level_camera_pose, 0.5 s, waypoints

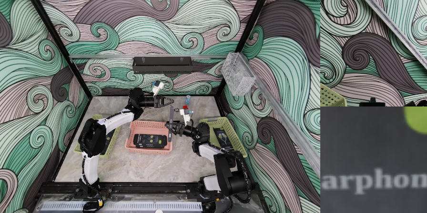R 38 633 415, -94 -10 31, 14 73 67, 72. L 59 546 503, 99 -11 -8, -13 -74 -66, 58. Camera 883, 0 76 65, 100 1 0
R510658354406490531514573567072 L515636376599489492487426434058

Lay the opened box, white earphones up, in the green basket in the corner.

R510658353405487529510574567065 L515636376599489492486425435051
